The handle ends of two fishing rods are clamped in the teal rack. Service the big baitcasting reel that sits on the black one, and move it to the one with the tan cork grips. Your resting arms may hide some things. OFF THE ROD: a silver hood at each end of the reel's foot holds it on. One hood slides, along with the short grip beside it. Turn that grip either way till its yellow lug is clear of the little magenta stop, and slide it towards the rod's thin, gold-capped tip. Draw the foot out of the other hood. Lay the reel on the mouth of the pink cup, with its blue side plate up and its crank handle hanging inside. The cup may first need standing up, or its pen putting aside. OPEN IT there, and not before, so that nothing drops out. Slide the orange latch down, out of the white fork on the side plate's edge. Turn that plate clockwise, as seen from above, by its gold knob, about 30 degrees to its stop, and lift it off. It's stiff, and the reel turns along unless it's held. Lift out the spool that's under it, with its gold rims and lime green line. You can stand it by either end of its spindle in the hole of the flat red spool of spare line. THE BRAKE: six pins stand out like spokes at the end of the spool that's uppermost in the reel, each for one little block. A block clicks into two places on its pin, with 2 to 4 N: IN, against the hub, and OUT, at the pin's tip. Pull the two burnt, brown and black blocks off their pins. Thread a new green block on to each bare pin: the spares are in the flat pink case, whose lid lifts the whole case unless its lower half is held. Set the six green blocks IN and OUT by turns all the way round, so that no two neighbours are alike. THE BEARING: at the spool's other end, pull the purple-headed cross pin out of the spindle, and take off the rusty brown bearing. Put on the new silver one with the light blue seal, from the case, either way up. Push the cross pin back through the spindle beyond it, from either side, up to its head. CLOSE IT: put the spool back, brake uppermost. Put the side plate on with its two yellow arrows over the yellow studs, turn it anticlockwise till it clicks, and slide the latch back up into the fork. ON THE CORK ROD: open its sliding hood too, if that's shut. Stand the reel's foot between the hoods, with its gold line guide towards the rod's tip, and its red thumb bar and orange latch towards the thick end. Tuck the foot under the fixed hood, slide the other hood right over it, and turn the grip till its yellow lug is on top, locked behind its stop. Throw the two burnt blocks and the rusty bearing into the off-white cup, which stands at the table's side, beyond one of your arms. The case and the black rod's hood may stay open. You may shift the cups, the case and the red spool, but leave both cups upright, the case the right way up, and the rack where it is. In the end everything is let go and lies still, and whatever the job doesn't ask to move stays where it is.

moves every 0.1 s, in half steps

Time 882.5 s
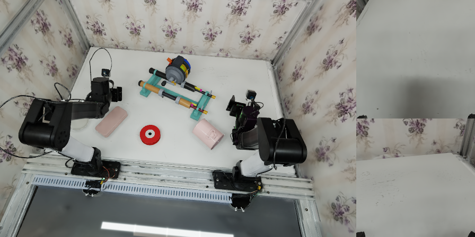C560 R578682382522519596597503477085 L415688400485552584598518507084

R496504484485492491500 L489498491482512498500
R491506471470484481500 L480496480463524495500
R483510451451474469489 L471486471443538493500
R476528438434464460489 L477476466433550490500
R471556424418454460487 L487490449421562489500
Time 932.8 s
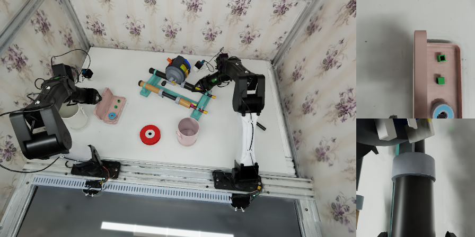C560 R522696407422562499539551577047 L407685380525586545597482482032

R498488500 L501486506
L501486508
R502506496 L501486508
R502508496 L499490506
R502506498 L500494504
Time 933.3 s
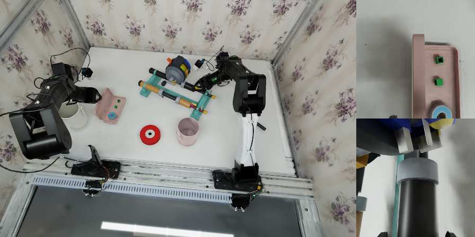C560 R522695407422563500540550577047 L407683381525585546596481481032

L498496502
hold
hold
hold
hold
hold
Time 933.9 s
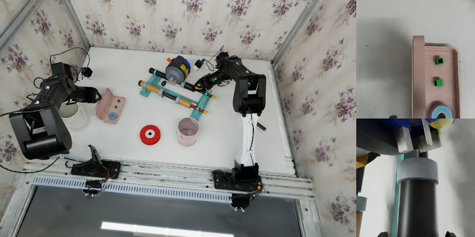C560 R522695407422563500540550577047 L407683381525585547596481481032

R500502500498500500484
R500502500498500500484
R500502500498500500491
R500502500498500500495
R500502500498500500495
R500502500498500500495
R500502500498500500505
hold
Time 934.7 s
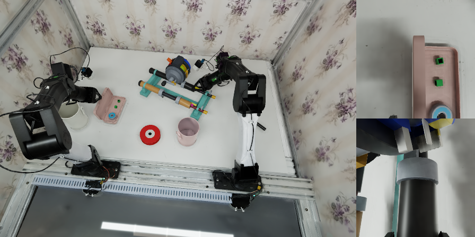C560 R522695407422563500540550577036 L407683381525585547596481481032

hold
hold
hold
hold
R500500500519502492500
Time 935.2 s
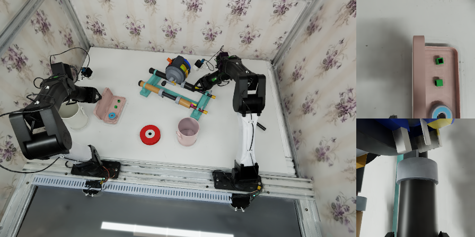C560 R522695407422563500540550577036 L407683381525585547596481481032

R500500500536502482500
R500500502556502473500
R498500502563502466500
R500500502565502464500
R500500502565502462500
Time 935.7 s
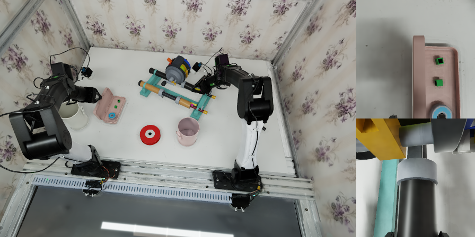C560 R522695407432570524546515588035 L407683381525585547596481481032

R500500502565502462500
R500502502565502462500
R500504502561502464500
R500506502557504466500
R500506502540502476500
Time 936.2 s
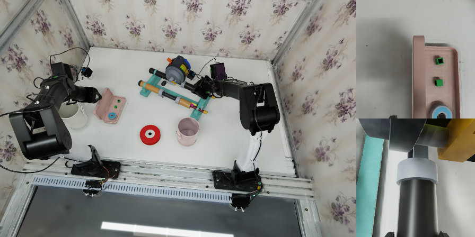C560 R522695407447568550545472585035 L407683381525585547596481481032

R500506502525502486500
R508508495509506485500
R517508490502508480500
R527508485498510478500
R536508482496510474500
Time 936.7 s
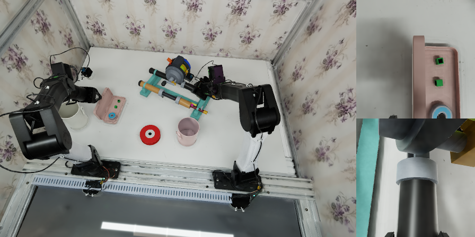C560 R522695407451569554544466583035 L407683381525585547596481481032

R542508480494510476500
R548508477494510476500
R542508480494508480500
R533508483496506484500
R527508483497506488500
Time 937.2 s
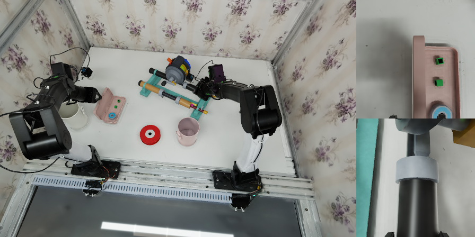C560 R525695406456572554544465583035 L407683381525585547596481481032

R525506486497504488500
R525506486497504488500
R525506486497504488500
R521506488499504490500
R517506490499502494500
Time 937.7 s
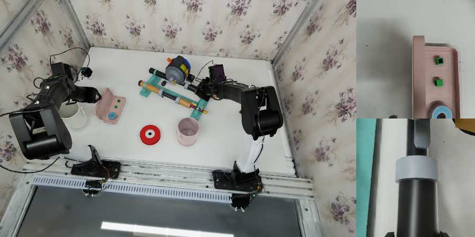C560 R527695404460574554544464582035 L407683381525585547596481481032

R509506493
R504506496
R504506496
R504506496
R496506498 L521488488495500490500
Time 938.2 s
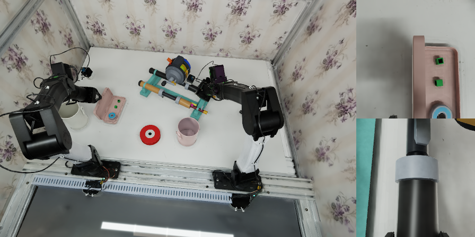C560 R527695404461574554543463582035 L407683381525585547596481481032

R490506499 L542476478492502481500
R490506499498500500514 L576456457487504465500
R492506499498500500510 L603446438480504454500
R492502503500500502505 L623444420472504442500
R489498507 L632448411466504435500
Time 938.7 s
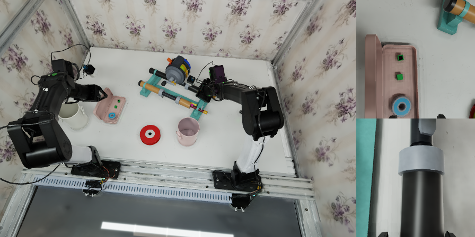C560 R528697403463576553543464583046 L420673375542580543591463479032

R490474497 L638458404461502429500
R493452485 L640462404459502428500
R492420481501500512500 L641468402459502426500
R486394483502498522500 L639478398455502426500
R465374511502494546513 L637488402455502424496
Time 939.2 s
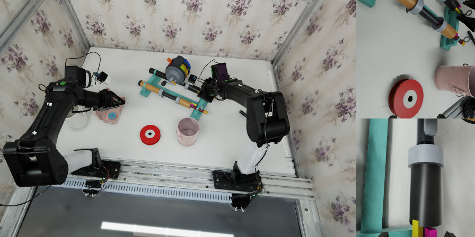C560 R530689398462578550543467584048 L446665359573562528568428484031

R444356542503490570513 L634488413457502426500
R430342563502488588518 L626492426461500429500
R420344562501484596512 L617490439463500433500
R419366552497480591514 L591488461470496443500
R422380546496480585508 L570484479475494452500
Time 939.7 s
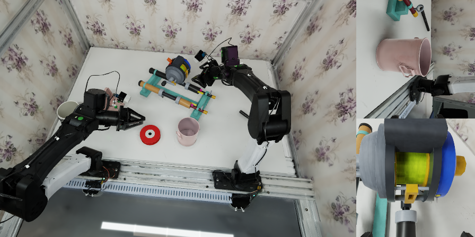C560 R522666407432556548551489585074 L468666341593535514536407498029

R422402542500482568506 L542478502483492467500
R421418540505484554500 L521480512490492481500
R427442537508488537500 L509486513497492490500
R427458535511490527500 L505500508498494496500
R442462526512490519500 L503508506
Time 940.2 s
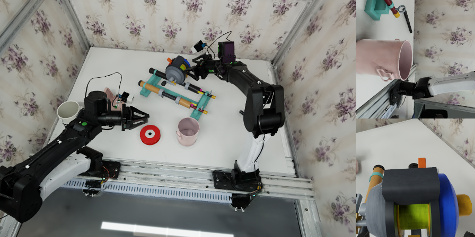C560 R513661412421542544550504586077 L472662342595525516525403502029

R458460520514492517500 L502512502
R472458519515494515500 L500514500
R476458518515494515500 L500512500
R475460516515492513500 L500506500
R477462514513492513500
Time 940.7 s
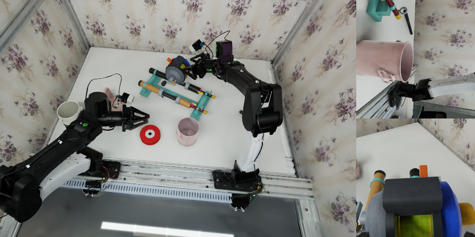C560 R511660414419539544550504587077 L472664343595525517525403504029

R479466512513492511500
R483474508511494507500
R489484507509496505500
R494490505506498501500
R500496504
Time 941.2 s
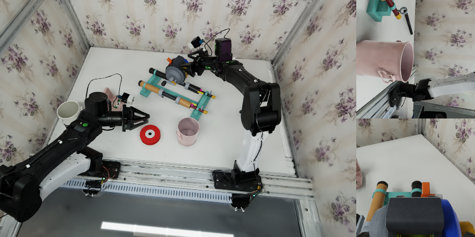C560 R508656415416534543547502588077 L472664343595525517525403504029

hold
hold
hold
hold
hold
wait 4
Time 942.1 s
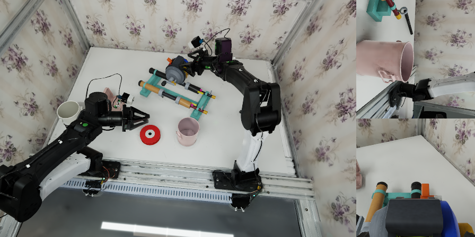C560 R508656415416534543546501589077 L472664343595525517525403504029

hold
hold
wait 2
R489506507
R477510512
R465516515
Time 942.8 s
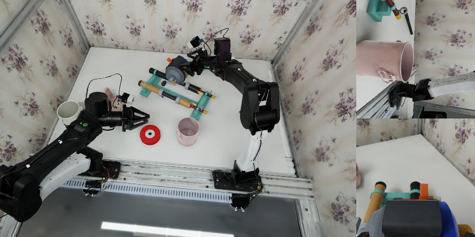C560 R507657416417534543546501589077 L472664343595525517525403504029

R459516514
R459510516
R464502520
R475496516504502504500
R487492511504502504500
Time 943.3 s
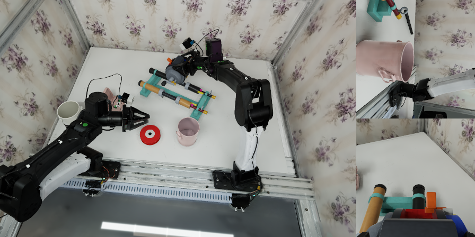C560 R500661418416535542545501589077 L472664343595526517525403504029

R495492507
R497492506
R496494504
R496494504
R496494504
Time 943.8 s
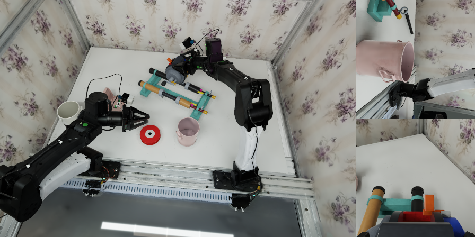C560 R500660419416534543546501589077 L472664343595526517525403504029

R496496502
hold
hold
hold
hold
hold
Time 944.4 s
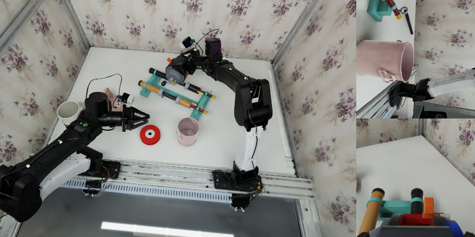C560 R500660419416534543546501589077 L472664343595526517525403504029

R500502500500500500467
R500502500500500500467
R500502500500500500482
R500502500500500500489
R500502500500500500489
R500502500500500500489
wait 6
R496498502497500494490
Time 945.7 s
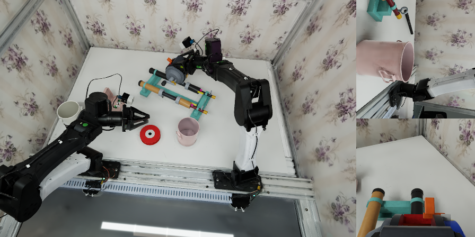C560 R500660419416534543546501589056 L472664343595526517525403504029

R490496505493500489490
R490496505490500483490
R494496501490500477490
R499496494492500479490
R507498491492500479490
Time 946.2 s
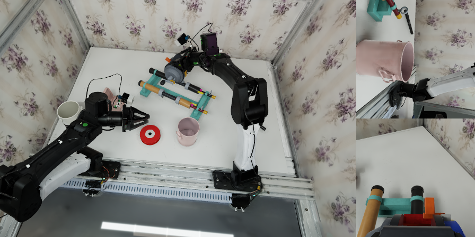C560 R497659421419542541546501589056 L472664342595526517525403504029

R515498491493502485490
R517498490493502491490
R517498490493502493490
R517498490493502495490
R517498490493502495490
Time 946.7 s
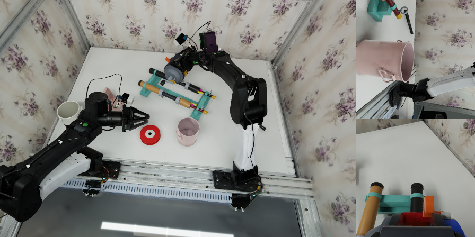C560 R497659420421546541546500589056 L472664342595526517525403504029

R513498491493502495490
R511498489494502497490
R509498491
R507498491
R505498493
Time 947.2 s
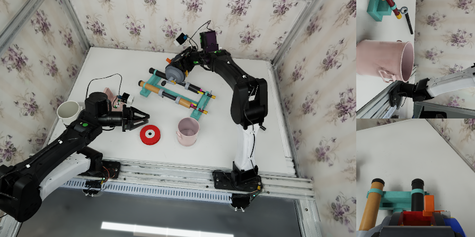C560 R498659419422548540546501589056 L472664342595526517525403504029

R504498496
hold
hold
hold
hold
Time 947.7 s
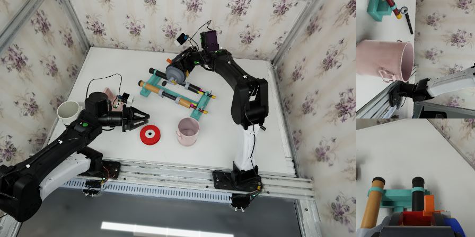C560 R498659419423549540547501589056 L472664342595526517525403504029

hold
hold
R496498502
R502498502
R510498501
R508498501
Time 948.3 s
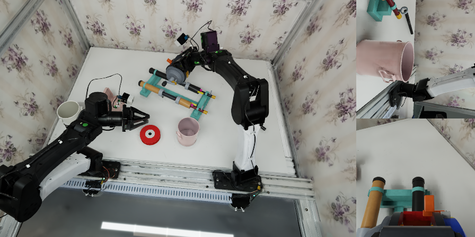C560 R499659419422548540546502589056 L472664342595526517525403504029

R508498501
R504498502
R504498502
R504498502
R504498502
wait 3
R498472500
R496448496
R495420490506500495490
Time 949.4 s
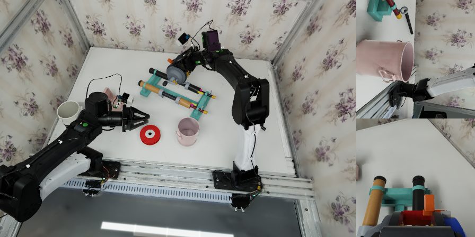C560 R500659418423550539547503588056 L472664342595526517525403504029

R494398484510500495490
R490396457533502487490
R489396429552504477490
R482404393571506465490
R473404388587506460490
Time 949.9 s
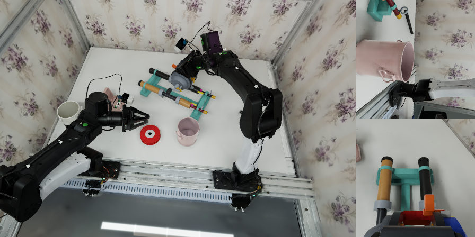C560 R503654401435561546549487586056 L472664342595526517525403504029

R474410400598508456490
R484414417602512456490
R491412429604516456490
R493404430606520458490
R495396428607522460490
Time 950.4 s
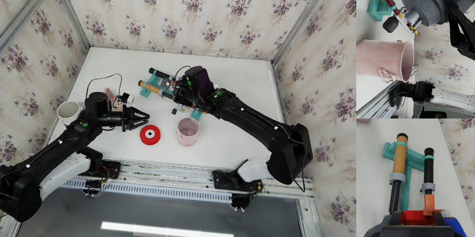C560 R500655372455556570530436571056 L472664342595526517525403504029

R497390424607524462490
R503388421605528464490
R508388417603530466490
R514392416598532473490
R520398414590536477490
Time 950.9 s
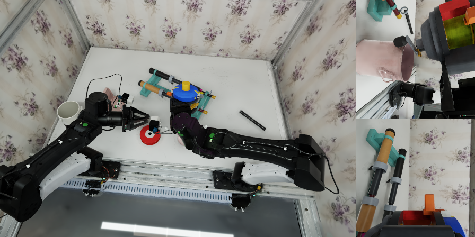C560 R496652349466525591498403526056 L472664342595526517525403504029

R525414423570534493490
R525432429549532505490
R525454443530530515490
R519474450518524516490
R515478468510520517490
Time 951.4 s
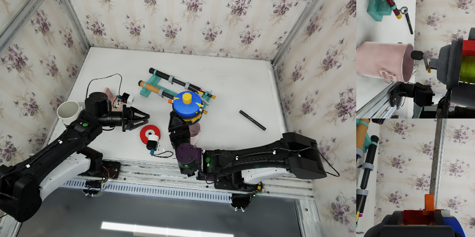C560 R498649335474502596491400500056 L472664342595526517525403504029

R513476485506516518490
R507472493504512518490
R503478494501508514490
R497482492501504510490
R495484492501502508490
